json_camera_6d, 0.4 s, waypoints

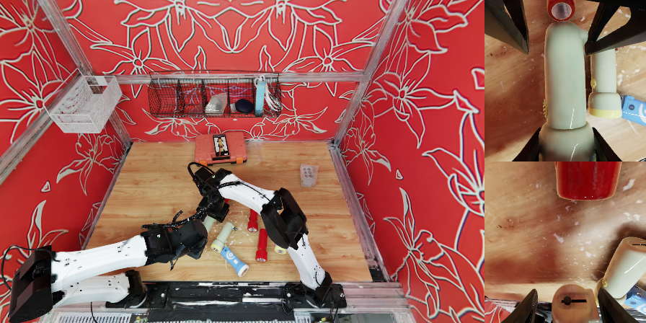R -125 222 860, -26 70 66, 90 42 -9, 64. L -159 289 800, 21 21 95, 91 30 -27, 45. Camera 882, -1 -64 -77
{"right": {"position": [-0.125, 0.222, 0.860], "rotation": [0.339, -0.575, 0.745, 0.904, 0.417, -0.090], "gripper": 0.064}, "left": {"position": [-0.159, 0.289, 0.800], "rotation": [0.348, -0.929, 0.126, 0.913, 0.305, -0.271], "gripper": 0.045}}

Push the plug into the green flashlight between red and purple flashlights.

{"right": {"position": [-0.113, 0.204, 0.852], "rotation": [0.362, -0.563, 0.743, 0.892, 0.441, -0.100], "gripper": 0.064}, "left": {"position": [-0.165, 0.293, 0.816], "rotation": [0.350, -0.928, 0.126, 0.913, 0.308, -0.266], "gripper": 0.028}}
